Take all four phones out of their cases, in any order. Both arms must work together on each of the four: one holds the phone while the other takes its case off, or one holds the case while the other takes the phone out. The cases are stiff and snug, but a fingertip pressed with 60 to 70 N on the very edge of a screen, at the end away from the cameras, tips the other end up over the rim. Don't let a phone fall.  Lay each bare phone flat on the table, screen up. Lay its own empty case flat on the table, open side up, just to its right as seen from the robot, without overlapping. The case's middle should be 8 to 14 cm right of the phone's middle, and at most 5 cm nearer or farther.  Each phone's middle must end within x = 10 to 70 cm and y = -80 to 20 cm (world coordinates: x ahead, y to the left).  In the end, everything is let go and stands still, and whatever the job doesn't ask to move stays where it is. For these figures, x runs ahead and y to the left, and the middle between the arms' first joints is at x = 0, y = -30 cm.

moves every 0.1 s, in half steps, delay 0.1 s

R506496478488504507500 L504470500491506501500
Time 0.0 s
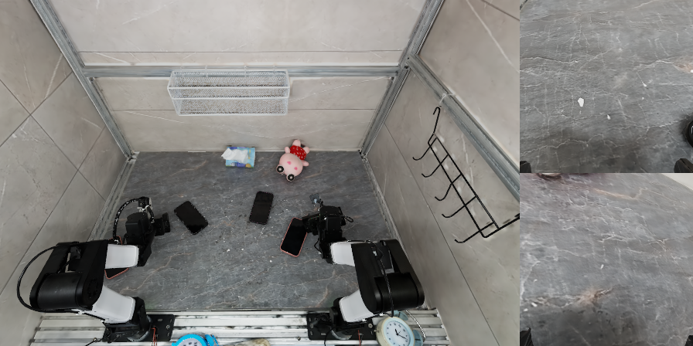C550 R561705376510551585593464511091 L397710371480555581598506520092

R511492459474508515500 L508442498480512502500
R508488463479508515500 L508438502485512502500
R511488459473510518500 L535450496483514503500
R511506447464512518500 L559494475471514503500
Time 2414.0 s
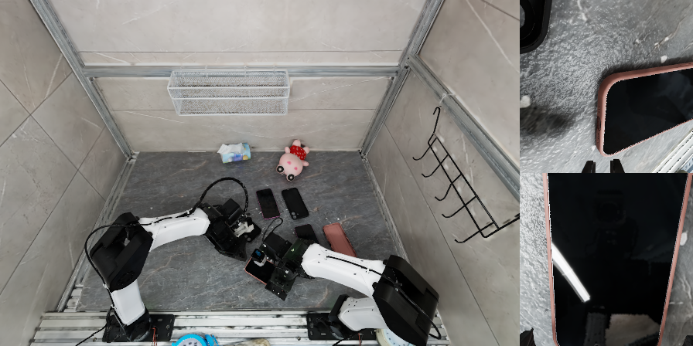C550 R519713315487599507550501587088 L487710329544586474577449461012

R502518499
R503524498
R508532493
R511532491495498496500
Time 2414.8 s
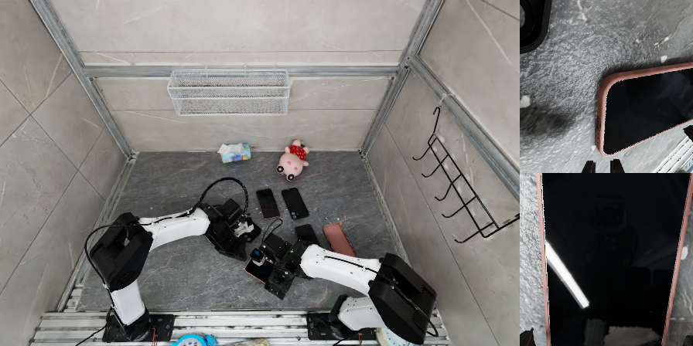C550 R517715316485599508550500587088 L487710329544586474577449461012

R514516492495500496500
R512514493497498495500
R508510493
R503506498
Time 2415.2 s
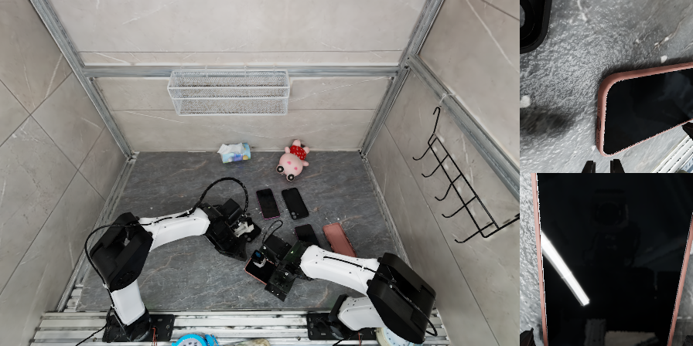C550 R519716315487599507550501587089 L487710329544586474577449461012

hold
hold
R500500500500500500495
R500500500500500500495
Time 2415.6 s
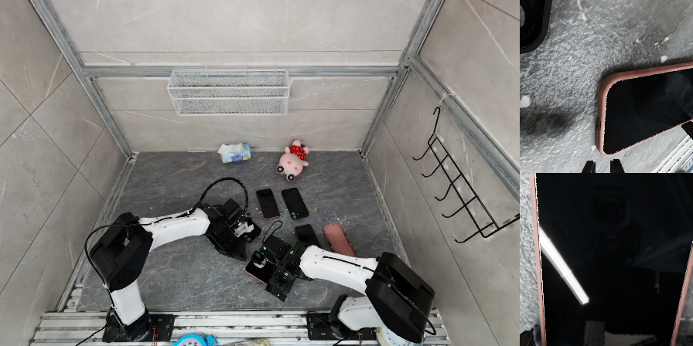C550 R519717315487599507549501587088 L487710329544586474577449461012

R500500500500500500490
R500500500500500500490
R502500499500500500490
R500500500500500500490
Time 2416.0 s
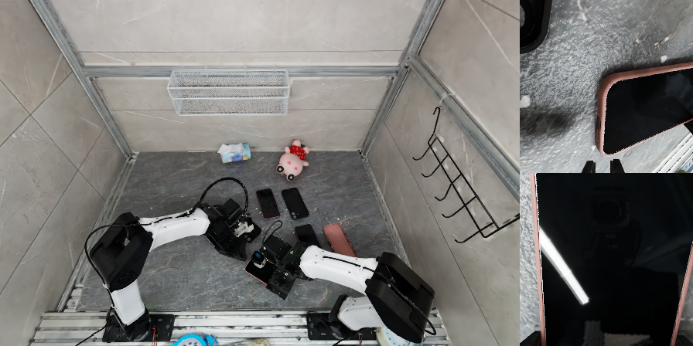C550 R519717315487599507549501587076 L487710329544586474577449461012

R500500500500500500491
R500500500500502500492
R500500500500502500495
R500500500500500500505
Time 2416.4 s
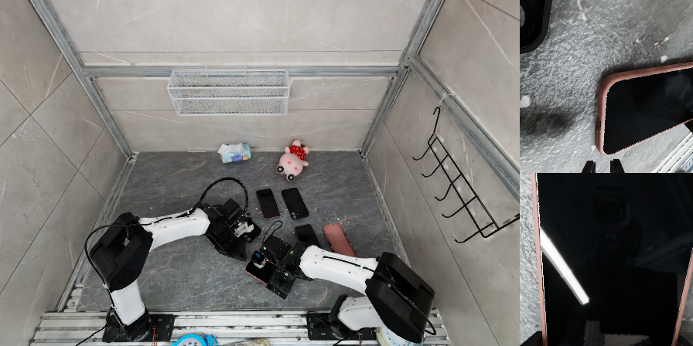C550 R519717315487599507549501587074 L487710329544586474577449461012

hold
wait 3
R482500497 L480500498
R462500494 L460500495
R445500493 L444498496
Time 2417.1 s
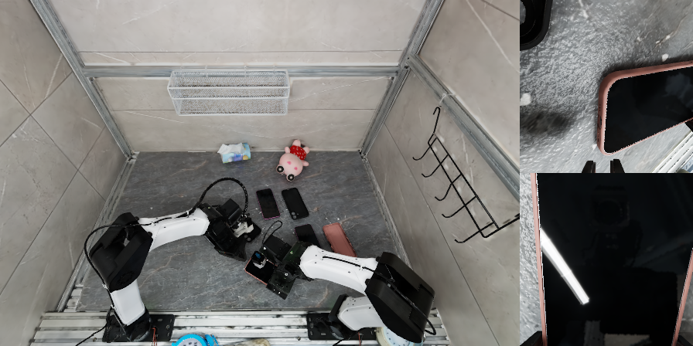C550 R518717315488599507549500587074 L485710329544586474577449462012

R430500492 L439496499501502502500
R425500491499504505500 L440496496
R422500493500504507500 L439498491
R420500494500504507500 L437500488
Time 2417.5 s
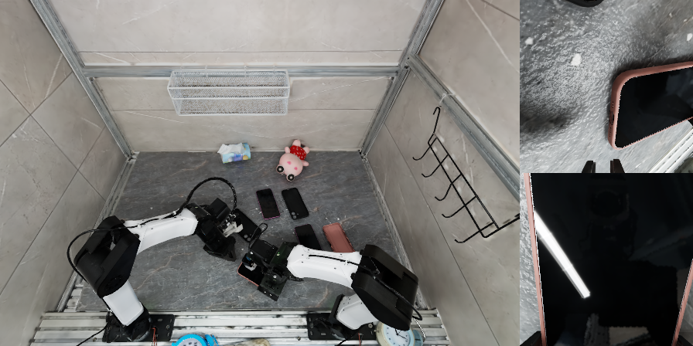C550 R511717313491599507548499588074 L476709329544586475578450463012

R416500496501504509500 L437500488
R418500495499506510500 L442500488
R424500496500506512500 L449500488
R431500496500504512500 L456500489
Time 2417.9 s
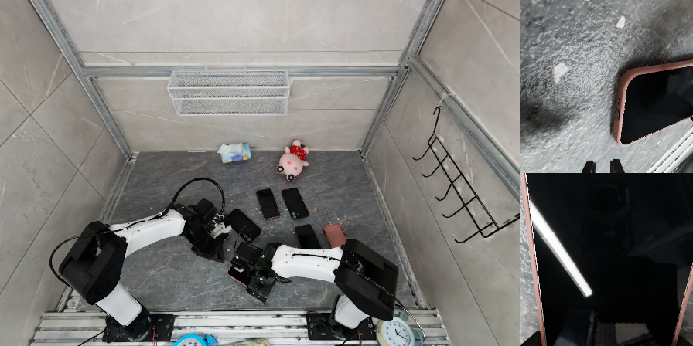C550 R502717312493600506548498588074 L465708328543587476579450463012

R443500498501504513500 L473500490
R444500500503504512500 L478502490497504499500
R447500501502502511500 L481502491
R442500499500502512500 L477502493
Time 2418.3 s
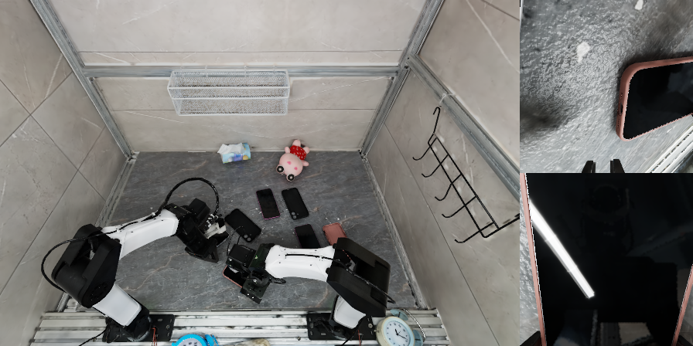C550 R499717311493600506549498587074 L462708327543587476578451462012

R444500500501502513500 L477500493
R446500499501502513500 L479500492
R446500499503502512500 L479502492
R447500501503502512500 L483502491
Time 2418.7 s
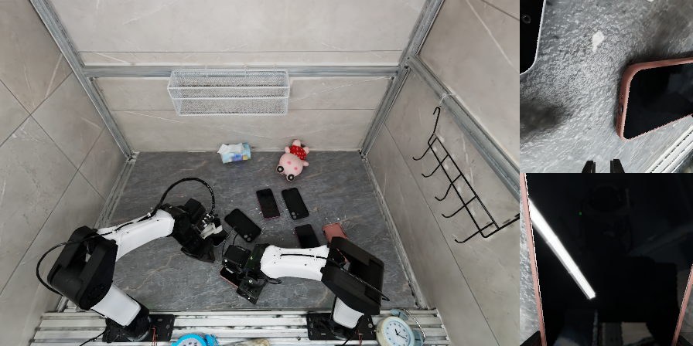C550 R496717311493600506549498587074 L459708327543587476578451462012

R454500501503502512500 L489502493
R460500503500502512500 L495502491
R462500502500502512500 L496502493
R462500502503500512500 L496502493
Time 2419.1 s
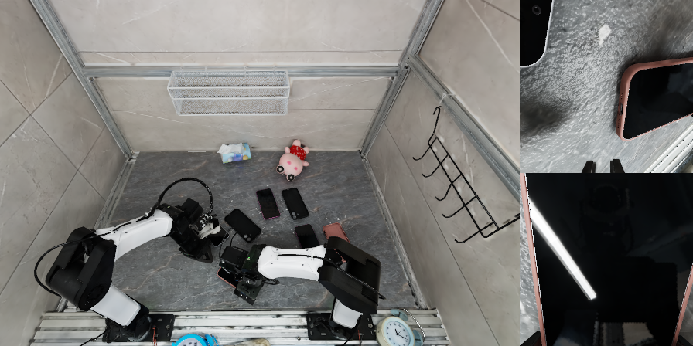C550 R495717311493600506549498587074 L458708327543587476578451462012

R463500503503500512500 L497502495
R463500503503500512500 L497502495
R463500503501500513500 L500502496
R463500503501500513500
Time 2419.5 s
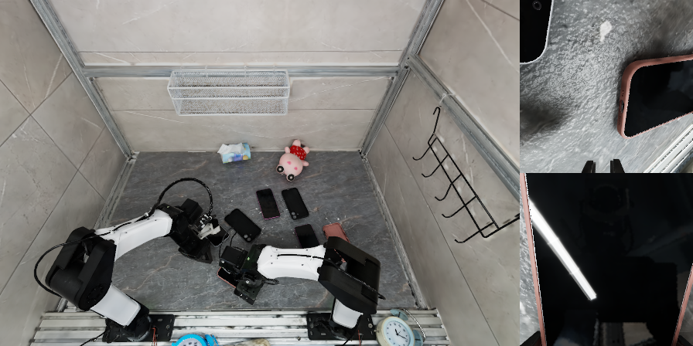C550 R495717311493600506549498587074 L457708327543587475578450461012

R463500503501500513514
R463500503501500513513
R462500502500500512509
R476498498500500507500
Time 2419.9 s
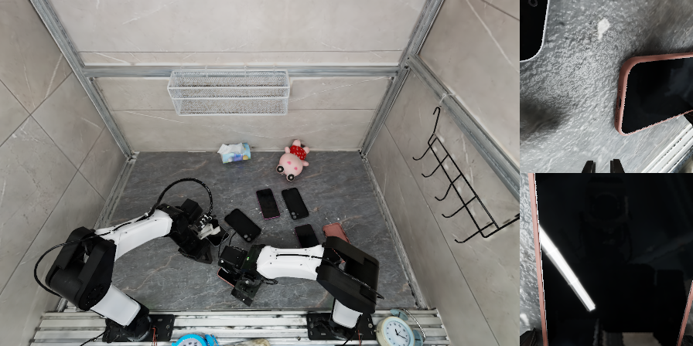C550 R493718311490599507549499587086 L457708326543586475577450461012

R485494497
R490494499
R491486501
R493478500
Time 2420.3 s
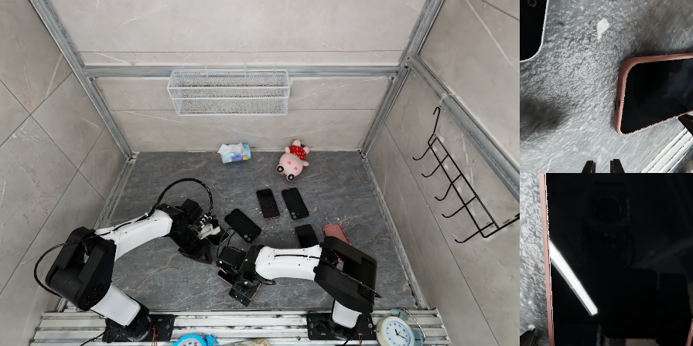C550 R491718311488599507550500587086 L457708326544586475577450461012

R508476498495500491500
R526476494491500480500
R542478492486500471500
R557484490482500464500
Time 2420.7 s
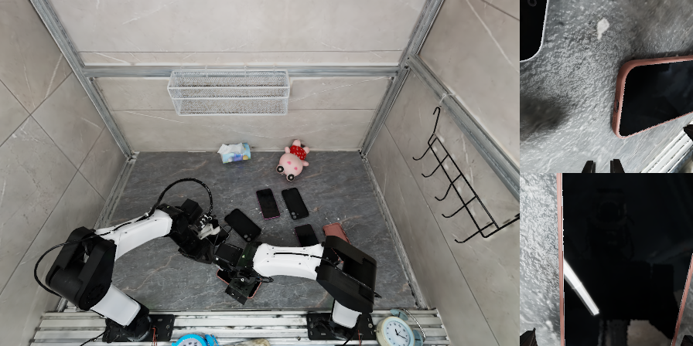C550 R489713311488599506549501587086 L457708326544586475577450461012

R558496489485500470485
R551500491490498476485
R542502492494498482492
R532502495495498487500
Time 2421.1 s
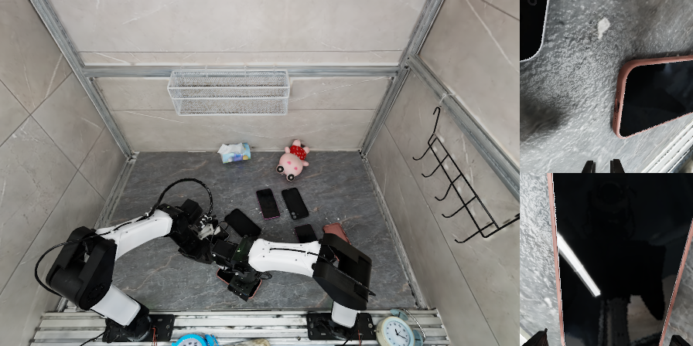C550 R492712310498600500550501586072 L457708326543586474577450462012

R526502497496498489500
R522502499497498490500
R519502501498498492500
R513500502
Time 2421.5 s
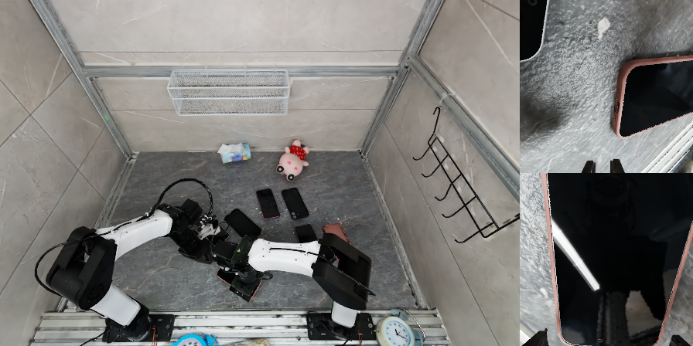C550 R494712310501600499550501587072 L457708326543586474577450462012

R507500500
hold
hold
hold
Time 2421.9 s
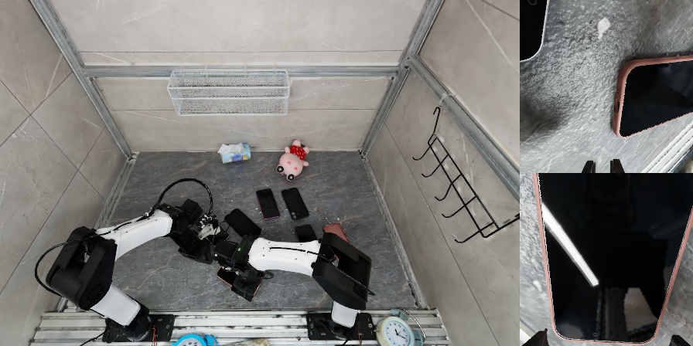C550 R495712310502600498549501587072 L457708326543586474577450462012

R497506499
R498512497
R497516495
R498516497
R501518497
R503516498
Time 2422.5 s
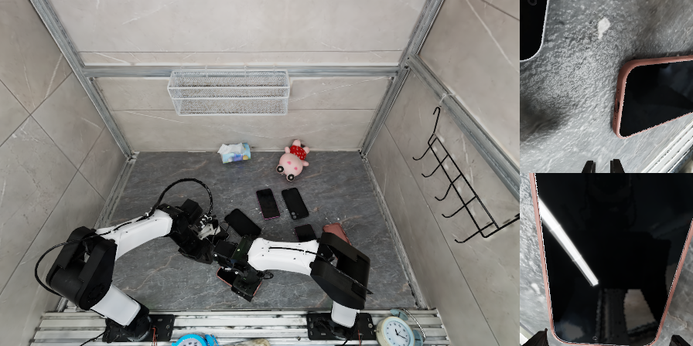C550 R495713310502600498549501587072 L457708326543586474577450462012

R505516497
R505514497
R504512495
R504512495
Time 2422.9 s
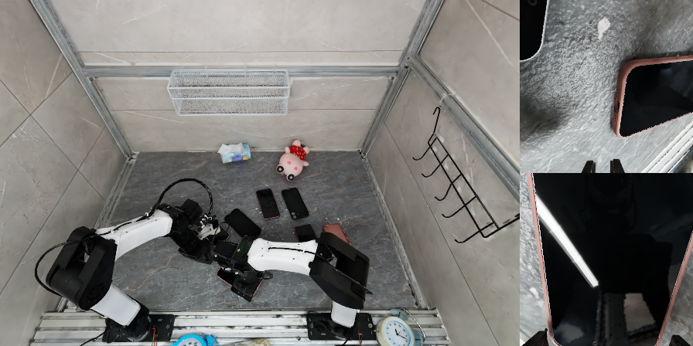C550 R495714310502600498549501587072 L457708326543586474577450462012

R504512495
R505510497
R502506499
hold
